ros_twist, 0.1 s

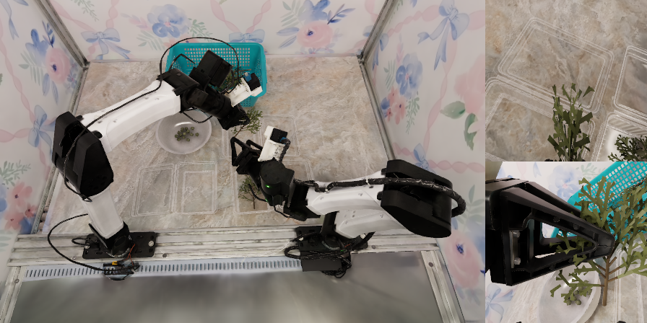R 229 -54 180, 89 43 -11, 25 -69 -68, 56. L 306 -63 189, 14 -63 -76, -91 -38 14, 16. Camera -169 -39 838, 46 -2 -89, -4 -100 0

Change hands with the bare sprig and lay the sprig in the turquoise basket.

right_twist: {linear: {x: -0.054, y: -0.011, z: 0.013}, angular: {x: -0.25, y: 0.35, z: 0.06}}
right_gripper: {position: 0.048}
left_twist: {linear: {x: 0.116, y: 0.039, z: 0.073}, angular: {x: 0.17, y: -0.28, z: -0.06}}
left_gripper: {position: 0.000}
